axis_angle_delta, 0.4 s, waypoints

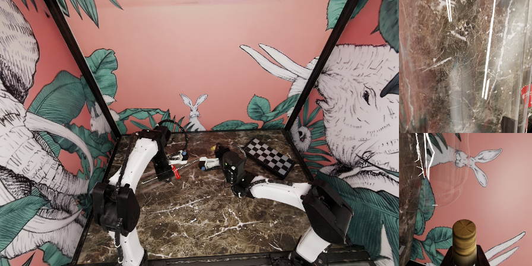R 424 -39 231, 98 13 -16, 12 29 95, 21. L 330 209 171, -1 -8 -100, -94 -33 3, 73. Camera -83 79 850, 70 -4 -72, -5 -100 0

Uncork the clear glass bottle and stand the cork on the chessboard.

right position: -0.2 0.2 -0.2; rotation: 0.05 0.75 -0.65 0.5; gripper: 1.5
left position: 0.8 -0.5 0.1; rotation: -0.51 -0.81 0.29 1.7; gripper: 3.2
